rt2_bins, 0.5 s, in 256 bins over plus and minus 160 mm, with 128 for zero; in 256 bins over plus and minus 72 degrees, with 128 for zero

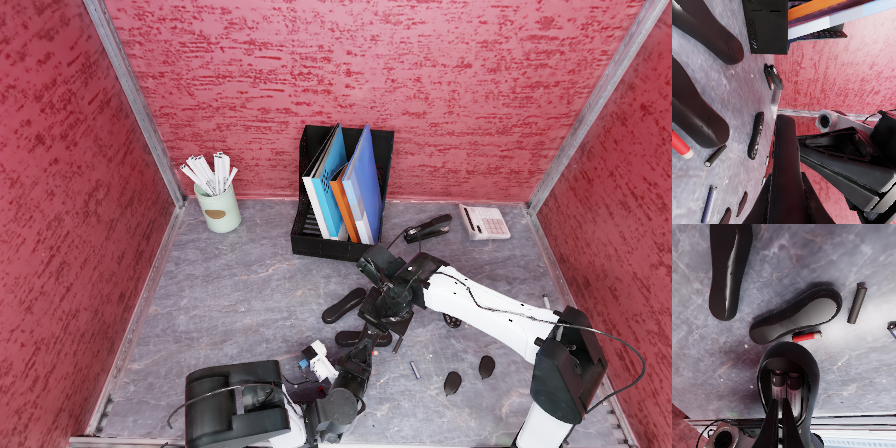R 250 -14 131, 3 25 -97, -49 -84 -24, 2. L 209 3 119, 89 -45 -11, 11 -2 99, 20. Camera -111 81 910, 65 -1 -76, -1 -100 1

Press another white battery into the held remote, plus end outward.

0 128 128 128 128 128 128 247 128 128 128 128 128 128 255
